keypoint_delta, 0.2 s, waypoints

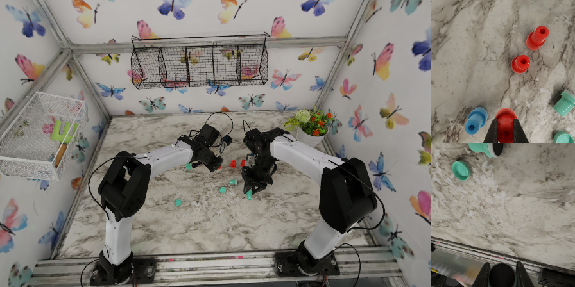R 113 696 330, -27 93 -26, 96 27 -3, 25. L 0 736 477, 39 87 31, 62 0 -79, 17. Camera 808, -1 78 62, 100 1 0

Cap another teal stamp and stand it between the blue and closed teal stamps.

R497495500521505497472491497 L508504520493502497518502474
